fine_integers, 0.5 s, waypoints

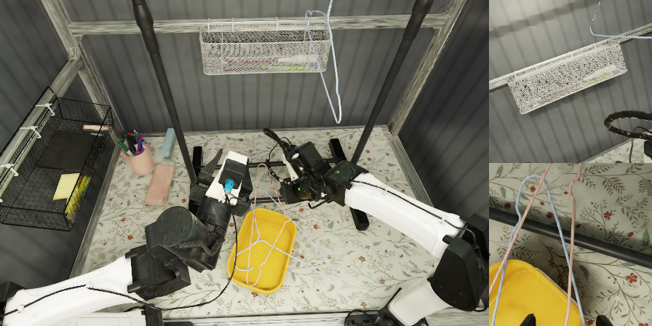R 325 -71 186, 49 27 -83, 29 -95 -14, 34. L 215 74 460, 94 -30 15, -23 -92 -32, 46. Camera -133 51 871, 64 0 -77, -3 -100 -3
32507,-7065,18567,-27926,-3623,-8002,3424,21455,7361,46014,-19271,6346,-23689,4591

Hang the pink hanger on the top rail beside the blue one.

36735,-5264,12301,-27961,-3292,-7808,3382,21459,7345,46001,-19264,6348,-23699,4617
